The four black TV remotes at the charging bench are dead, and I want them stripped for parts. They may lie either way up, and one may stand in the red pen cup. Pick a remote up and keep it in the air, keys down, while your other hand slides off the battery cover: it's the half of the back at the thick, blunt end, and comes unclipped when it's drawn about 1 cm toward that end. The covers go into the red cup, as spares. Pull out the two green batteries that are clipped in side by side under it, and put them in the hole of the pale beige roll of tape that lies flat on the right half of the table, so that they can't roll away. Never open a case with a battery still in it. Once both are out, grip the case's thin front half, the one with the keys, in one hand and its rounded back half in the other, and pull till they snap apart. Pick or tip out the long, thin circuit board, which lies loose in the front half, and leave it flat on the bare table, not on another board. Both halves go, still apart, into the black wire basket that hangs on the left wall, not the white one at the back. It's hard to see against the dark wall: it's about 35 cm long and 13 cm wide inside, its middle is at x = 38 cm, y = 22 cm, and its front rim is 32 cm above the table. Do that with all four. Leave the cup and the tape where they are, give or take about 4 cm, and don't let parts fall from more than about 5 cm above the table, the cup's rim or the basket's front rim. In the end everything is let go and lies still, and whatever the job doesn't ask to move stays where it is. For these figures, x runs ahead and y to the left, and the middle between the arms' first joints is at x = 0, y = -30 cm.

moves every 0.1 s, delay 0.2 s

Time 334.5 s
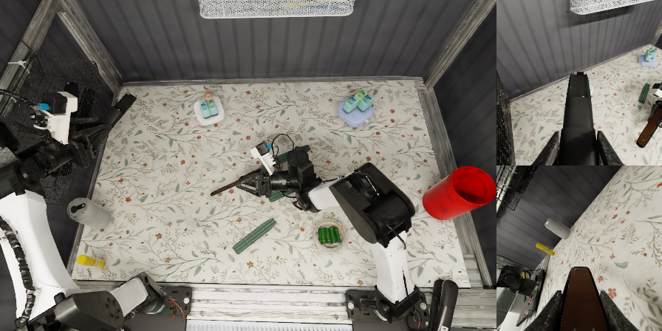C565 R482700327401516504514576564035 L412631339545538581586506449033

R499507498485501501490 L465478522499481504490
R499508498482501501490 L464480522499479505490
R499509498479501501490 L462480522499478505490
R498507498483501502490 L470481517500482505490
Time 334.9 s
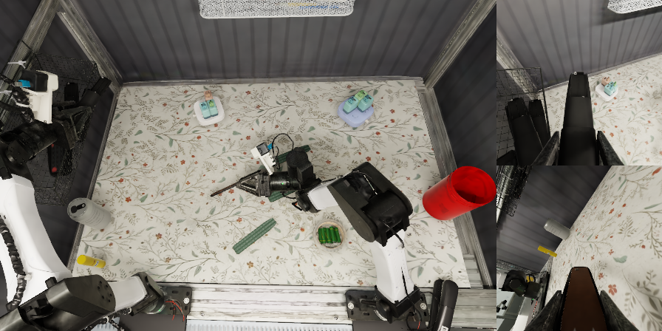C565 R482702327401516503515582555035 L401626347527543586593510466033

R499507498481501502490 L469482516500480505490
R499506498478502502490 L467484515500477506490
R499506499475502502490 L468485513500476506490
R499507499473502502490 L469487510501477506490
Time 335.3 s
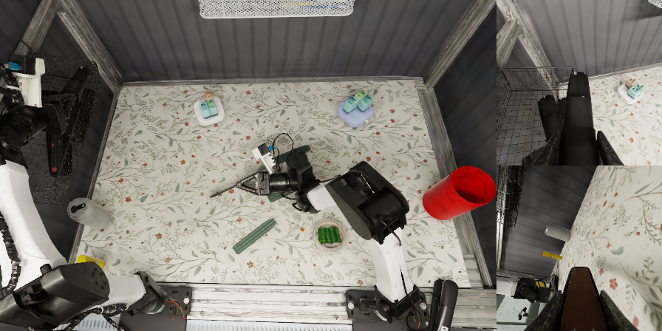C565 R482703327401516503516591538035 L391624353508547588597515483033

R499507498474502501490 L473488506501480505490
R499506498475502501490 L477487504503483505490
R499503498475502502490 L483484503504487504490
R499502498475502502490 L489484502505490504490
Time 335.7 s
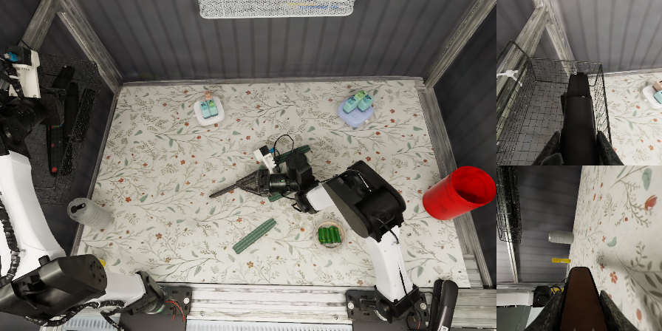C565 R482705328401516503516598513035 L384625356489551585598520501033

R499501498475502502490 L493491503505493503490
R499499498477502501490 L496496504506495502490
R499499498483501502490 L497498503505497501490
R499496498485501502490 L499496501506498501490
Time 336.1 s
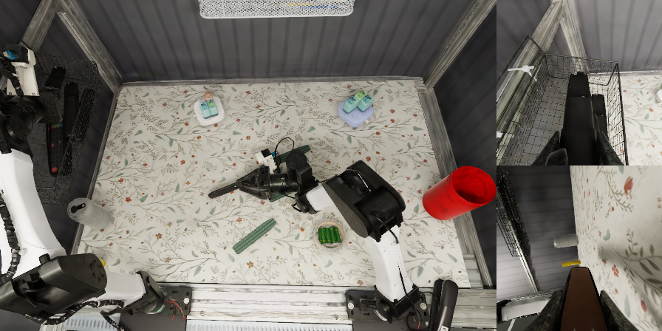C565 R482705328401516503515598488035 L381626357480551583597523509033

R499494498486500502490 L501488501508499502490
R499492498487500501490 L501488500508499503490
R499491498489500501490 L501486499508499503490
R499491498493499502490 L502483499508499503490
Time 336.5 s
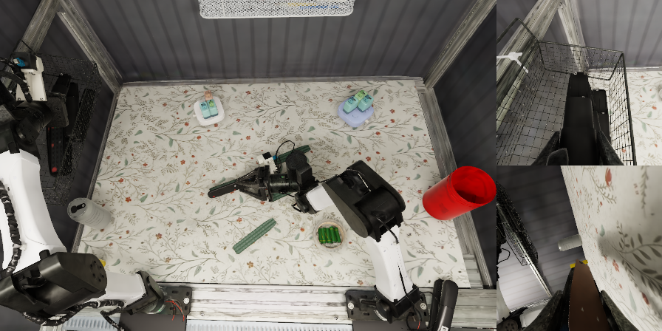C565 R481704328401516503514595472035 L380632357480554582597523509033

R499491498496499502490 L502482499508499503490
R499490498 L502483499508499503490
R499490498 L502484499508499502490
R499490498 L502482499507499502490
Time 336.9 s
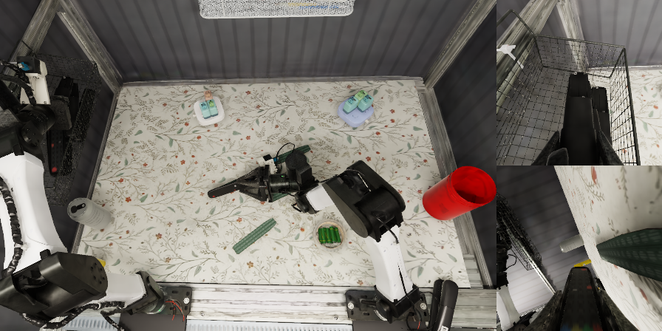C565 R481705328401516503514592464035 L380635357480553582597523509033

R499490498502498502490 L502479499508499502490
R499491498502498502490 L502478499508499502490
R500494499 L502478499507499502490
R500498499 L502479498507499502490
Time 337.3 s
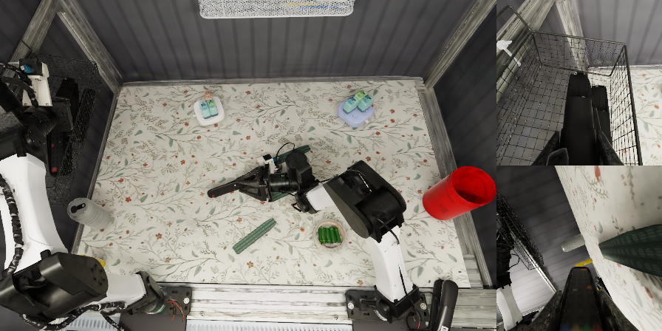C565 R481703328401515503513592463035 L380636357480553582597523509033

L502481499506499502490
L502485499505499502490
L501493501
hold
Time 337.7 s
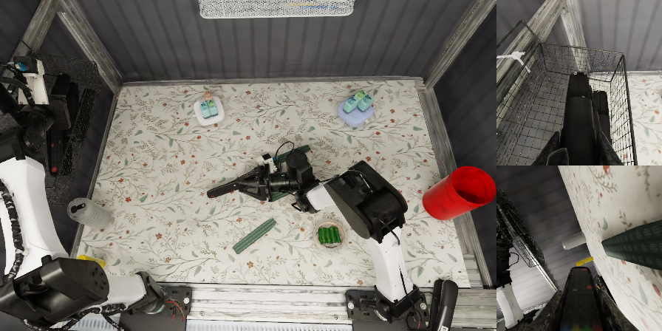C565 R481702327401514501513592464035 L380631357478548585596524511033

L499504501
L499504501
L499505501
L500504501
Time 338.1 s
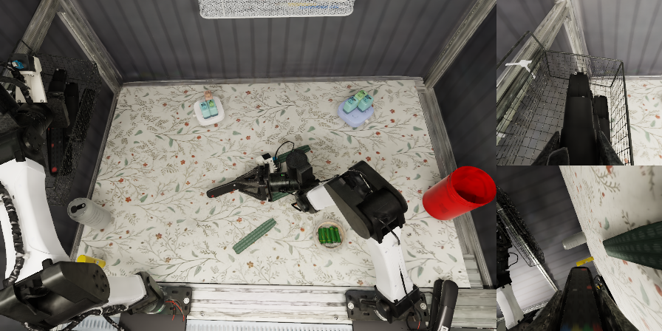C565 R481702327401514501512593465035 L380630357477546586596524512033

L500504501
L500504501
L500504501
L500504501
L500503500
L499503500
L499502500
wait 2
R500499500504499501490 L499501500499500500522
R500497500507498502490 L499501500499500500522
R500492498514496504490 L501497500499500500520
R500488495520495505490 L502493500
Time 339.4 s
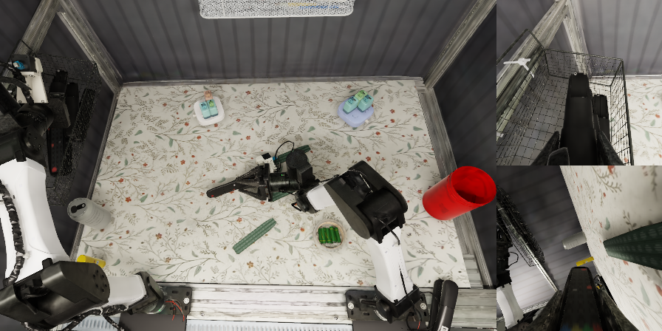C565 R481702327401513501512593466035 L380630357477547586596524512043

R500485492523493506490 L512484499
R501482490525493507490 L522477499
R502478487526492507490 L525478498499504498500
R502475485527492507490 L522484495498506496500
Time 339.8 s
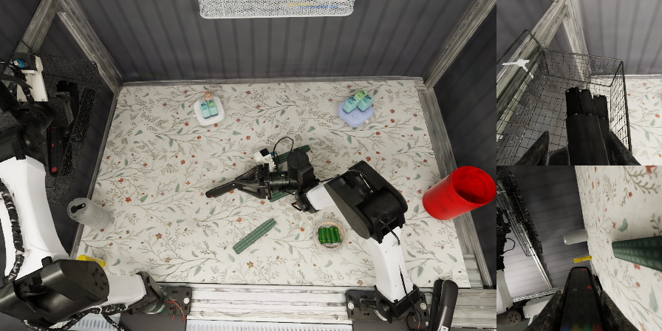C565 R481699326400510499510598483035 L382629358477547585596525512053

R503471482528492507490 L523491487496511493500
R504469480528492508490 L532497484493517491500
R504471479526493507490 L540502477492521489500
R504475477525493507490 L544504472492523490500
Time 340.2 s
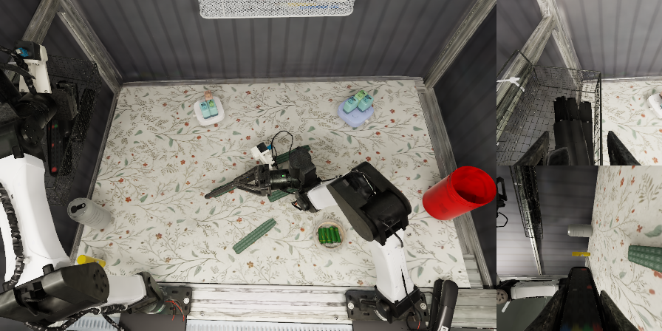C565 R481692324400504494504600509035 L389623357485548587597523505053

R503482480519494505490 L537506474494519491500
R502484480517494504490 L539505469495518492505
R502484481516495503490 L541503464496518493505
R503484480515495503490 L542506463496518493500
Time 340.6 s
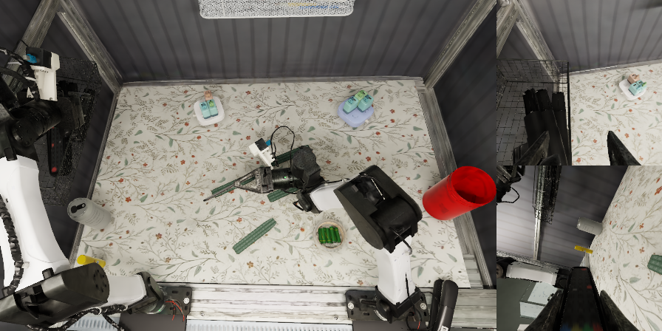C565 R481685320401500488496594533035 L398625352504555584598514486054

R503483479515495503490 L542510462496518493500
R503486479515495502490 L541513461495518492500
R503488480514495502490 L541515461495517492500
R503489480513495501490 L541515460495517492506
